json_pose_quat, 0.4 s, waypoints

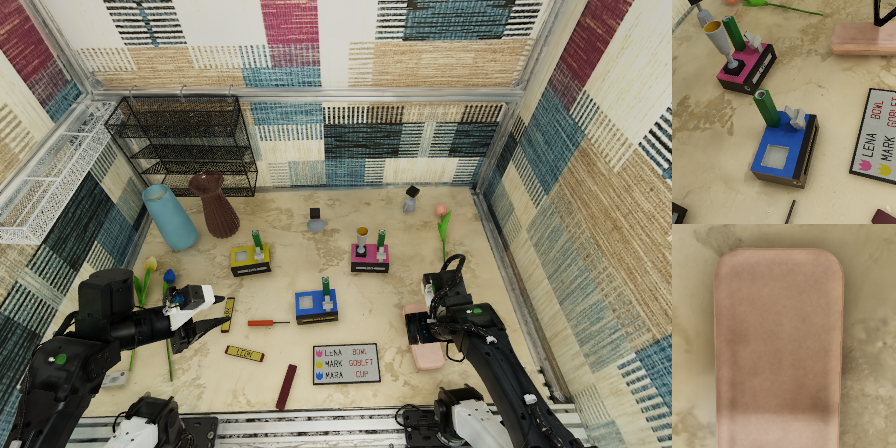R 196 -285 96, 34 2 -94, 8 -100 0, 92. L 167 155 286, 42 -78 -46, -91 -35 -23, 36. Camera -116 -60 887, 62 -1 -78, -3 -100 -1
{"right": {"position": [0.196, -0.285, 0.096], "rotation": [0.005, -0.984, -0.041, -0.172], "gripper": 0.092}, "left": {"position": [0.167, 0.155, 0.286], "rotation": [0.206, 0.669, -0.531, 0.477], "gripper": 0.036}}

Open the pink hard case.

{"right": {"position": [0.203, -0.281, 0.036], "rotation": [0.006, -0.985, -0.041, -0.169]}, "left": {"rotation": [0.206, 0.669, -0.530, 0.478], "gripper": 0.035}}
